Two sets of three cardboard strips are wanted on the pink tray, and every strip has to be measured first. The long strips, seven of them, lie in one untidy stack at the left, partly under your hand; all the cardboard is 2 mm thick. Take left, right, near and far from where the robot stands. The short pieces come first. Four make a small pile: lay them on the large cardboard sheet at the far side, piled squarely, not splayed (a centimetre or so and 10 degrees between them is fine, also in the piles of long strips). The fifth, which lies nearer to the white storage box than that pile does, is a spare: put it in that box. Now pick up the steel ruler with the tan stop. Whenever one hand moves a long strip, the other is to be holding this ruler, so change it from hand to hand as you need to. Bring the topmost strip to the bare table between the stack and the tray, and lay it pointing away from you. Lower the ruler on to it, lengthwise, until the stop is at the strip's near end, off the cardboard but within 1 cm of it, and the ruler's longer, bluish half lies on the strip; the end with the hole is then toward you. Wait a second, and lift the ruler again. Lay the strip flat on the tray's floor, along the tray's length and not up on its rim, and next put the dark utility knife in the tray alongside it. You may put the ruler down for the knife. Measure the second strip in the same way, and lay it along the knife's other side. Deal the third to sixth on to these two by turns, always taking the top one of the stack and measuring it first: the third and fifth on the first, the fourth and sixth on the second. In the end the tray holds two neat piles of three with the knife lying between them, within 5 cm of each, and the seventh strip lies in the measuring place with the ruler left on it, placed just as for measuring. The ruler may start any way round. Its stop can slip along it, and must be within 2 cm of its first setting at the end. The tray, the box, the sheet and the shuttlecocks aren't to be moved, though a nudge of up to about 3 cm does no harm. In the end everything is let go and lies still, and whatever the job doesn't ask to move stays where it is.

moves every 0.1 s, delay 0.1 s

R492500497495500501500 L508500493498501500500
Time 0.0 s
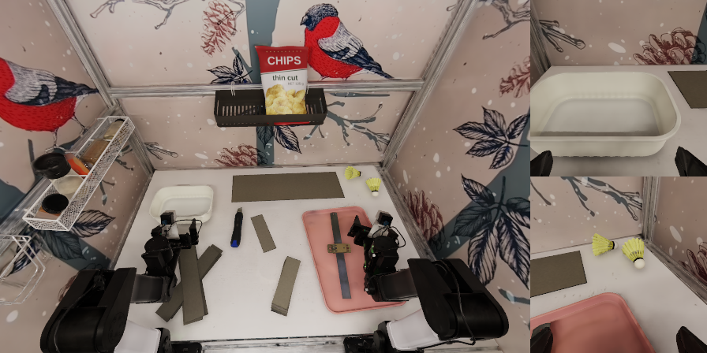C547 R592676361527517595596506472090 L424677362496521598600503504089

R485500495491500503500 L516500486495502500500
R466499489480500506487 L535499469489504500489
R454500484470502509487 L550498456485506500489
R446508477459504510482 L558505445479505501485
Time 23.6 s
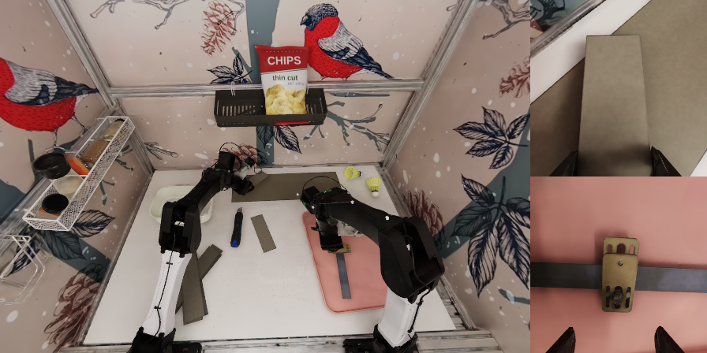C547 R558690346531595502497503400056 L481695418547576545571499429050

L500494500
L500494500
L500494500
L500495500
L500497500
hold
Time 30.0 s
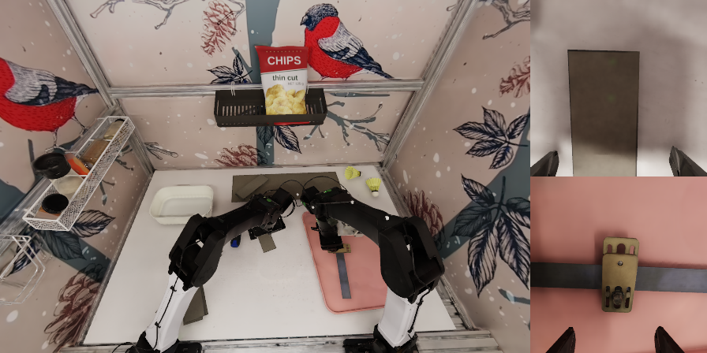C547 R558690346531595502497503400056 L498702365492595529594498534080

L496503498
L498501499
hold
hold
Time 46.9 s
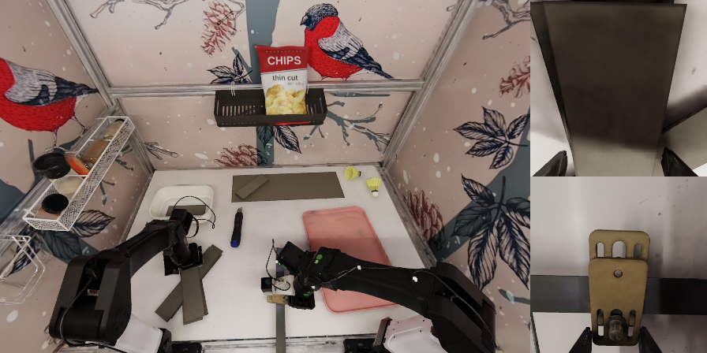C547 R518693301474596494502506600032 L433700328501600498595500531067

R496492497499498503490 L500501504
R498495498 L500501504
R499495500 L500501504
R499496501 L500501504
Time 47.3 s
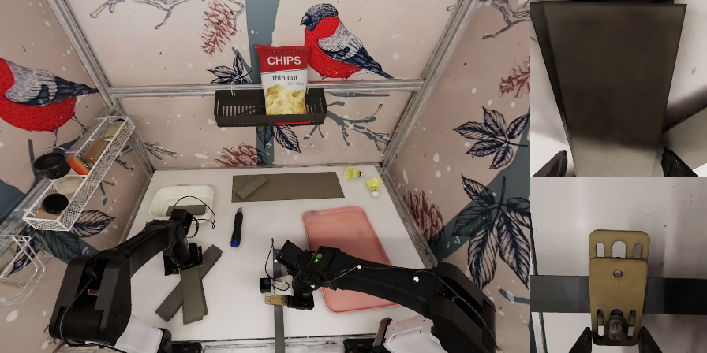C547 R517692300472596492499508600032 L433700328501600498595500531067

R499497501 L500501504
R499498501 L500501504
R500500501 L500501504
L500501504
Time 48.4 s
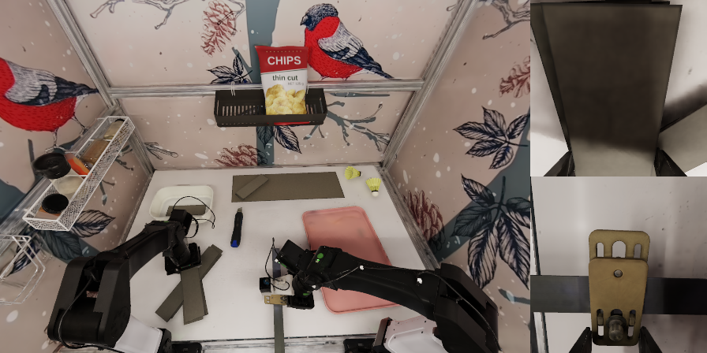C547 R517691300471595492499508600032 L433700328502600499595499531056

L500501499500500501488
L500501499500500501488
L499492500
L499482500
R500501496 L514467505500502501490
R500500492 L528453510501504501490
R501501488 L553459520502507501490
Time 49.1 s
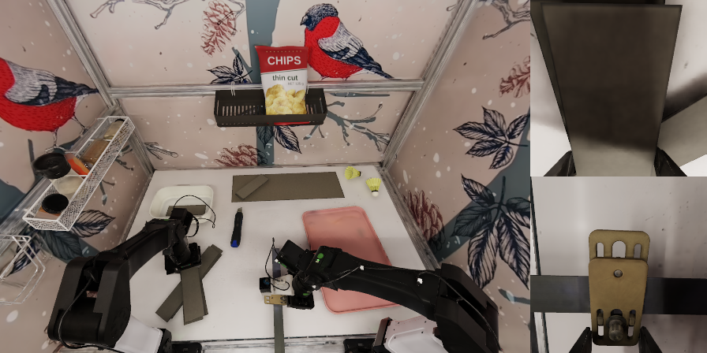C547 R516691300471595492499507600032 L435697328502600498596499530056

R502503485 L567475521501507501490
R503504486 L574492519498507502490
R503504489 L574499520497506502490
R502503494 L571496523500505502490
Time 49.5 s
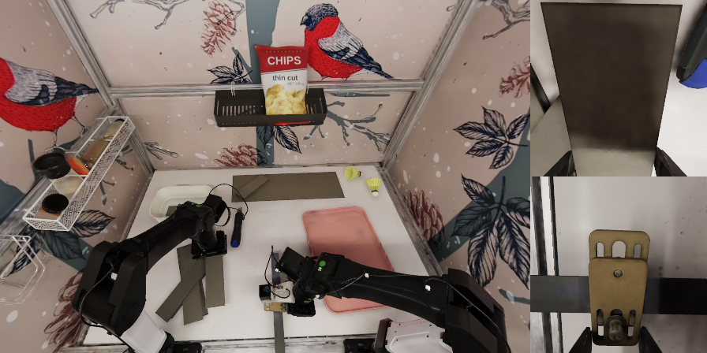C547 R516690295470595492497508600032 L458691336501600499599499515056

R502504498 L569493525502504501490
R502504500 L559492521501503501490
R502504500 L549494517500503502490
R502504500 L536496512500502502490
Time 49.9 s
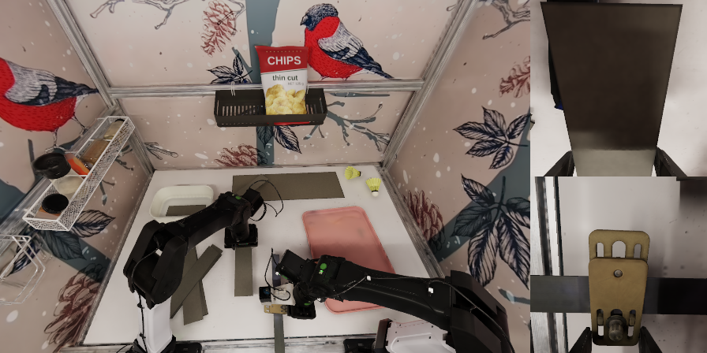C547 R516690294470595492498508600032 L482692344502600499600498505056

R502504500 L529497509500503502490
R501503500 L522500506
R500502500 L519503506
L511510503
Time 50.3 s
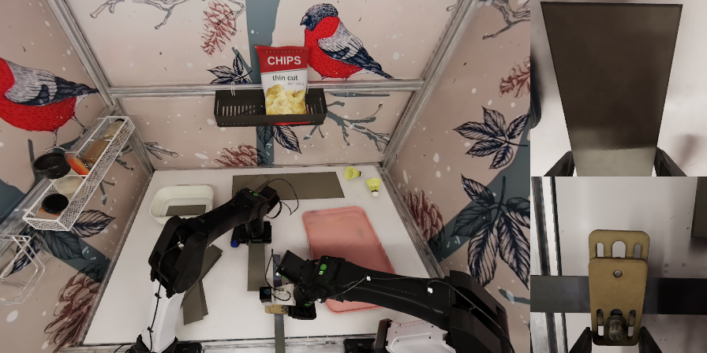C547 R517691294471595493499507600032 L493695347502600499600498500056

L505515502
L502512503
L501511502
L501510502
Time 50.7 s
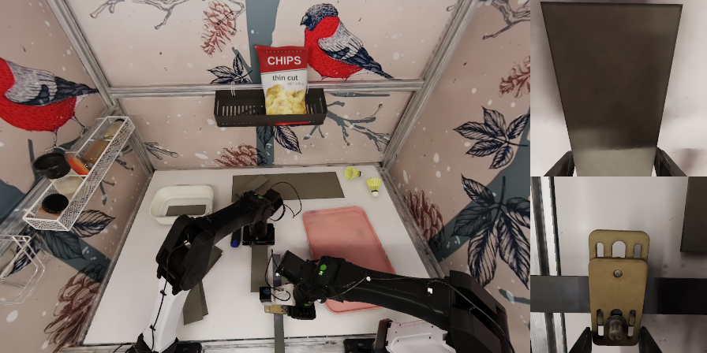C547 R517691294471595493499507600032 L494699347501600498600499501056

L501509502
L501508501
L500508501
L500505501
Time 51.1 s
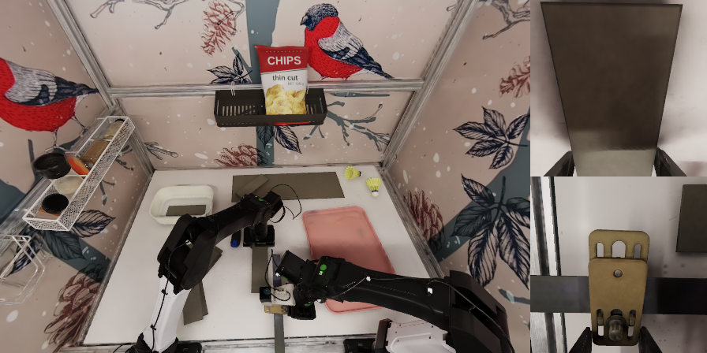C547 R517691294471595493499507600032 L494701348501600499600499501056

L500503500
hold
hold
hold
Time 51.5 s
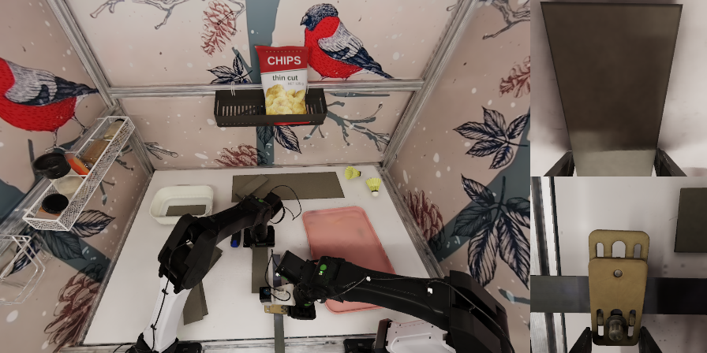C547 R517691294471595493499507600032 L494703348502600499600498501056

hold
L499500500500499502519
L499500500500500502519
L499499500500500502513
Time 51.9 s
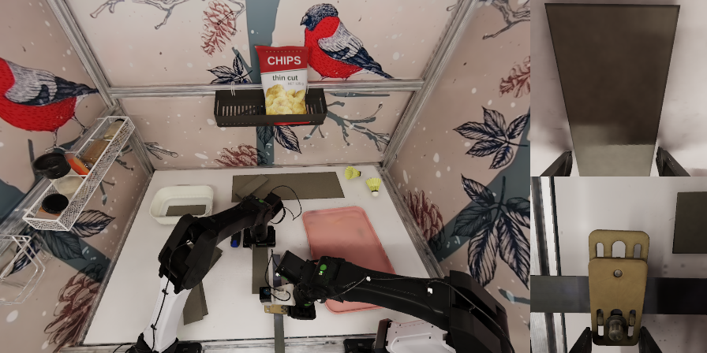C547 R517691294471595493499507600032 L494703348501600499600499502067

L500498501
L501497502
L501497502
R492502504 L501487502
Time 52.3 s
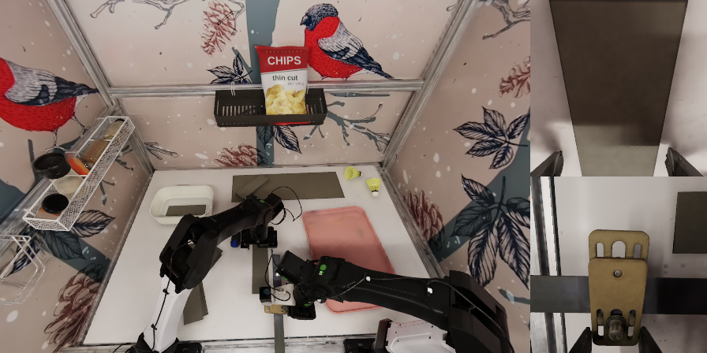C547 R517691294471595493499507600032 L494703347499600499600501502073

R483504509 L501477501
R468506517 L501465501500500499509
R454502524502499503490 L500457500500500499509
R457503522503499505490 L498461497500500499506
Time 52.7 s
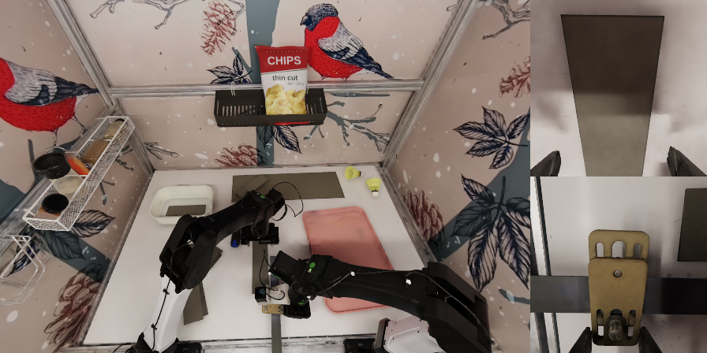C547 R511695297475596490499510600032 L495696349499600499600501502081

R468507517503499505490 L497467496
R484507510502500504490 L496477495
R489505507502500503490 L498480497
R492504506502500504490 L499483499
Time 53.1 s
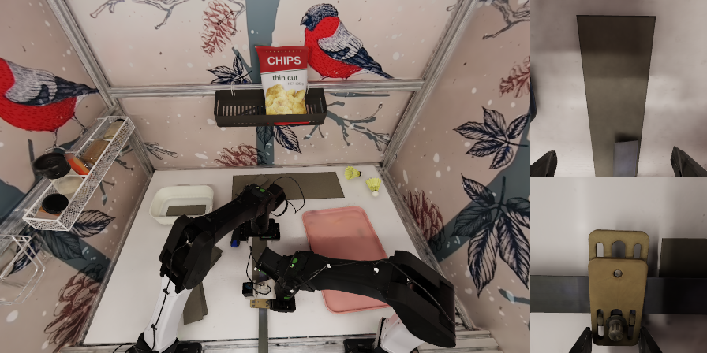C547 R505699300474596491498509600032 L494692348498600497600502502083

R494505504502500503490 L500483500502500498500
R497508503 L501483501503500497500
R498508502 L502484502503500497500
R497505502 L501486502503500497500
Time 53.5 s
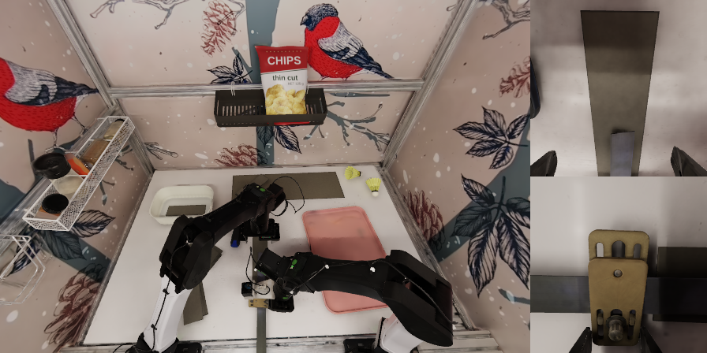C547 R504700301472596493498507600032 L494691347497600497600503502083

R498504501 L501489501502500498500
R499503501 L501494501
R500502500
R500502499
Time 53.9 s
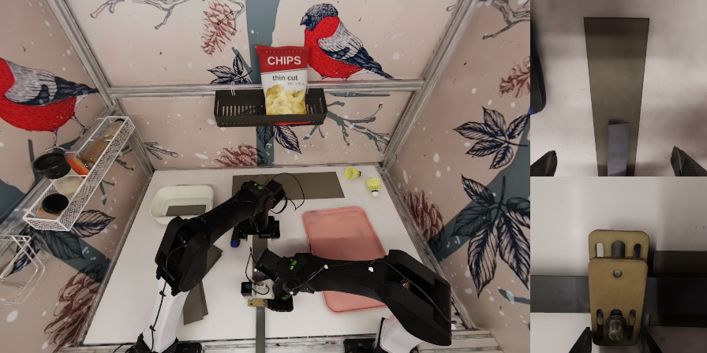C547 R503701301471595494498506600032 L494687348499600499600501502083

R500502499 L500502500
R500502499 L500502500
R500502499 L500502500
R501502499
R501501499
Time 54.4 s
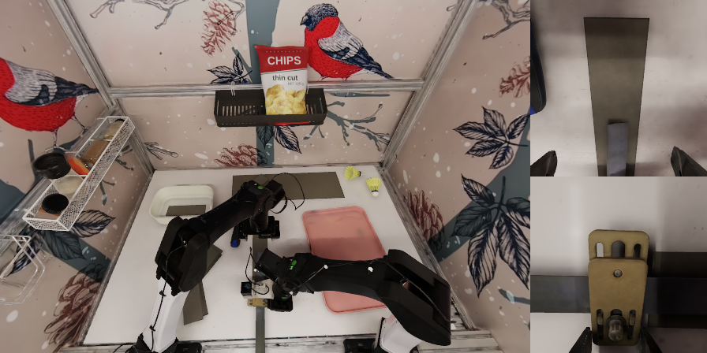C547 R503701302471595494498506600032 L494687348500600499600500502083

R501501498
R501501498
R501501499
R501501499
R501501498
R501501498
R501501498
hold
hold
hold
R501501498
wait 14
R500492499501500498490
R500484500504500496490
R496474503507500494490 L498502493497500501495
R492466506511501492490 L495503486494500502495
R485466516512502493490 L491505478491500503490
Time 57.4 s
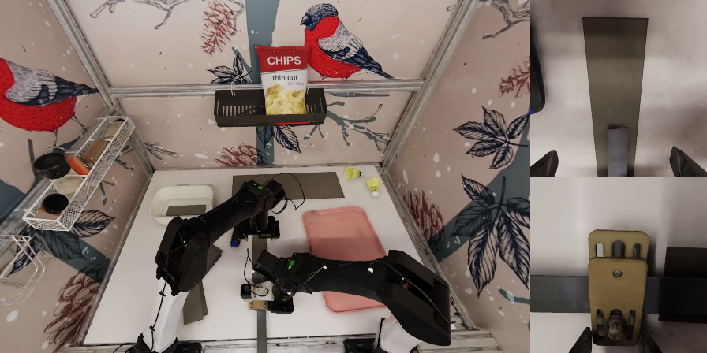C547 R504699299476597491496508600032 L494687348500600499600500502080

R481470525513503494490 L488506471488499504492
R483478529512504494490 L487505467487499505488
R485482527511503495490 L487502466487499505492
R489483523511503496490 L488500465487499505488
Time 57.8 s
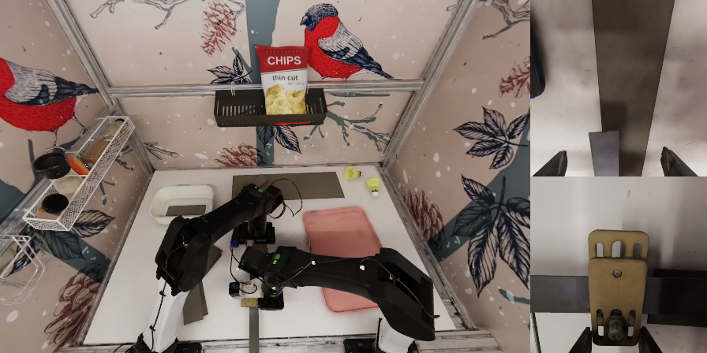C547 R498694300482598492496507600032 L491690341496599489600504502065

R490482521512503498490 L487499464487498504492
R492482520512502500490 L489496469489498504492
R493484519512502501490 L491493474491498503500
R493485518512502502490 L495489483495498501500
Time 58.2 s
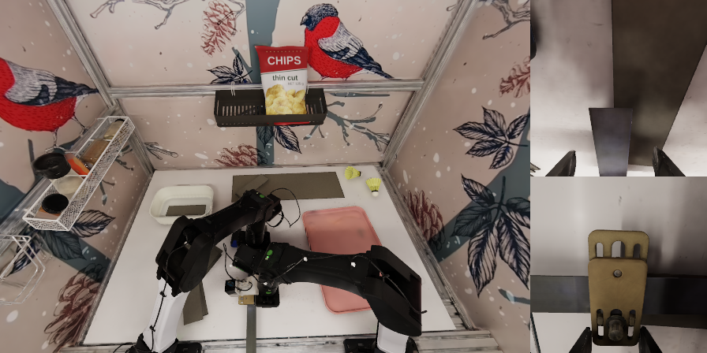C547 R497693302486599492497508600032 L488693333491597476600509501052

R492485519512502502490 L496490487497499501500
R492485519512502502490 L496490490
R492485519512502502490 L496489492
R492486517511502502490 L496489492
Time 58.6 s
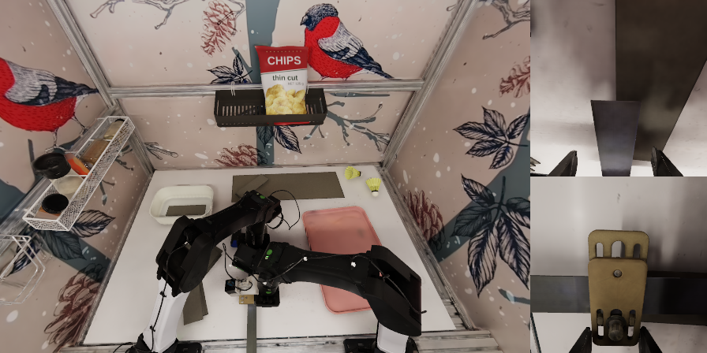C547 R497693302486599493497506600032 L488694331491596474600509501052

R496490514509501502490 L496489492
R498493510507501501490 L497490494
R499495507504501501490 L498492496
R498495504503501502490 L499497498
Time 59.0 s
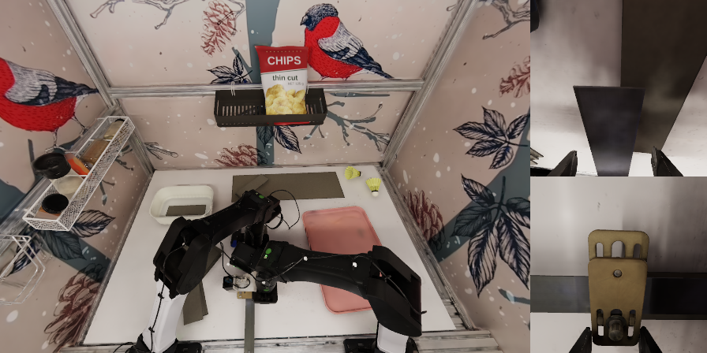C547 R496691306487599501498499600032 L487691330491596474600510502052

R497495502
R497495501
R498496500
R499498499
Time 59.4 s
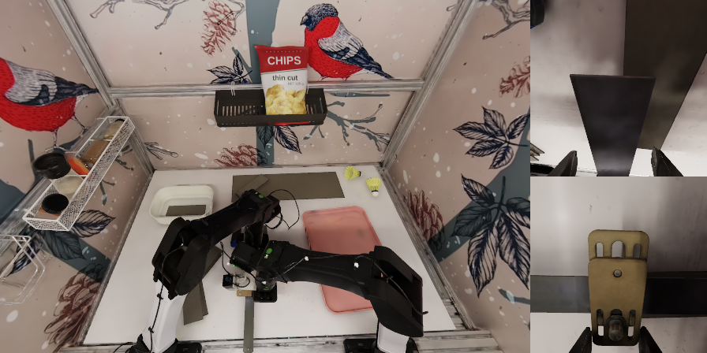C547 R495690307485599503499497600032 L487691329491596473599510502052

hold
hold
hold
L501501501500500500460
L501501501500500500460
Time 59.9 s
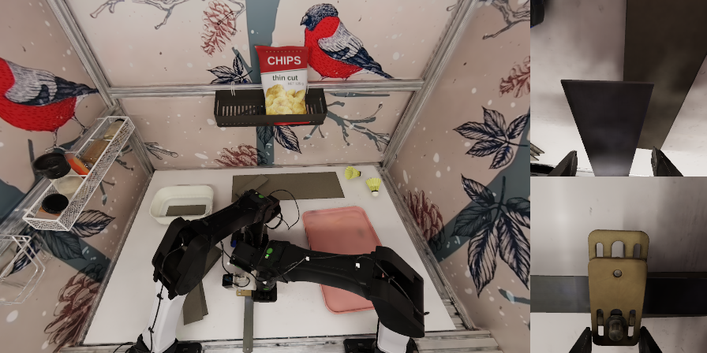C547 R495690307485599503499497600032 L487691329491596473599510502042

L501501501500500500480
L501500501500500499487
L501500501500500499487
L501501501500500499487
L501501501
hold
R500500499499499500520
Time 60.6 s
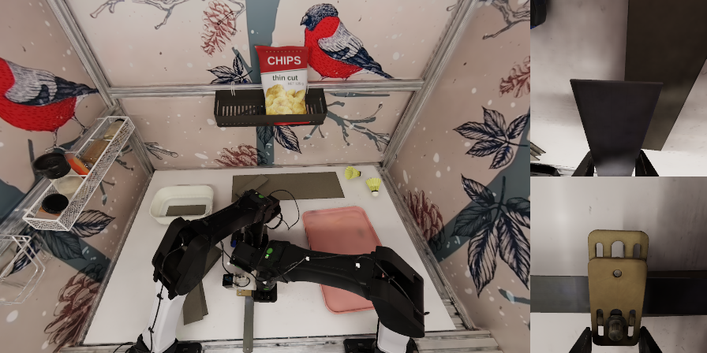C547 R495690307485599503499497600032 L487691329490596473599511502027

R500500499499499500520
R500500499499499500516
hold
R502501501
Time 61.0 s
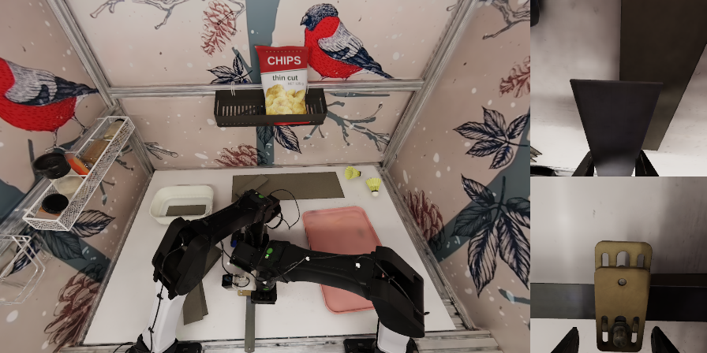C547 R495690306484599502499498600052 L488691330492596473600509502027

R502501501
R512500502501500499506 L492499499
R522499503501500499506 L487498499
R533498510500507499511 L471495500
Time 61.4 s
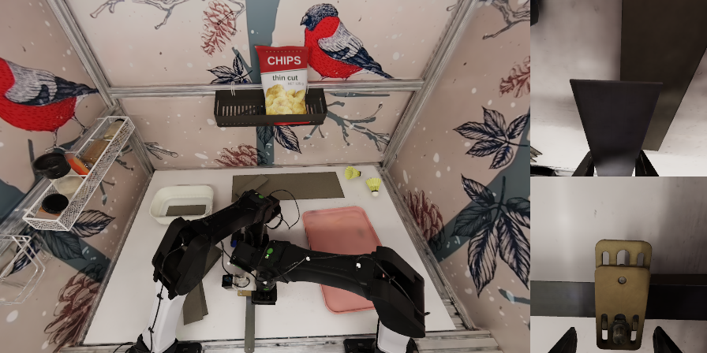C547 R496689305484599502497498600057 L487692328491595472599510502027

R538499518500513499509 L458490504
R528501531500527500505 L446485507503500499490
R517504537499537501500 L442484509504501499490
R505506541499544501500 L440486508504503500490
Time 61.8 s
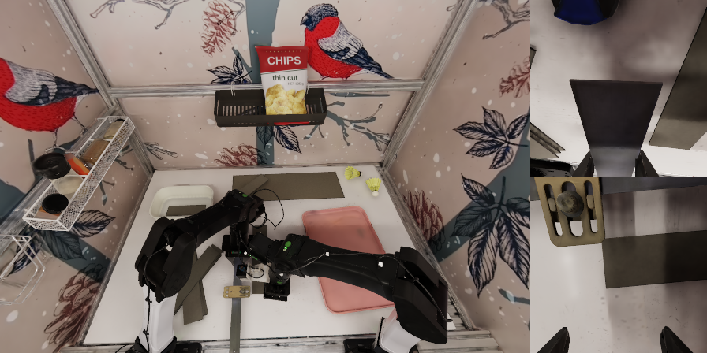C547 R505687311483598504512498599065 L474690328492595470599510505027

R500507545500549501500 L440488507503504500490
R495509549500551501500 L447490505502505501490
R494511549500553500500 L453491505502505501490
R492513548501554500507 L466493503502506501490
